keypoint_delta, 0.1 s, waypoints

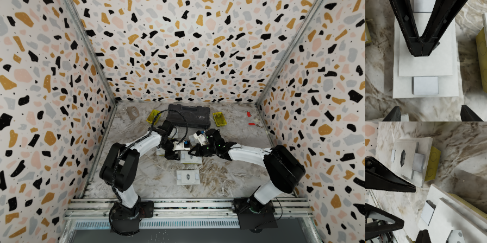R 68 791 385, -79 60 12, 61 75 25, 0. L 2 803 379, 54 84 -5, -2 -5 -100, 57. Camera 882, 2 79 61, 100 -3 0

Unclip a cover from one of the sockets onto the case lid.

R500501500499499499499499499 L507496498522488514524477505
